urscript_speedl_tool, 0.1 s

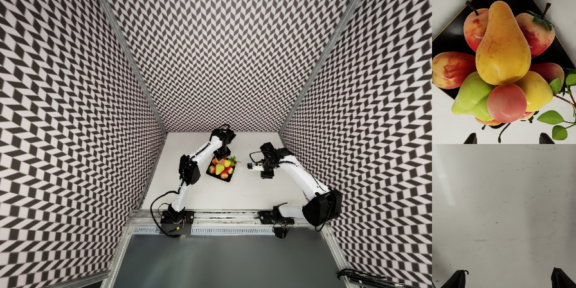R 293 723 345, -3 100 9, 12 -8 99, 63. L 38 725 456, 6 100 6, 88 -8 47, 47. Camera 882, -1 78 63, 100 1 0

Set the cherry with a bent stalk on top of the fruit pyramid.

speedl(in_tool([0.000, 0.000, 0.000, 0.00, 0.00, 0.00]), a=5) # right
rq_move(83) # right
speedl(in_tool([-0.045, -0.090, -0.142, -0.35, 0.20, 0.62]), a=5) # left
rq_move(125) # left
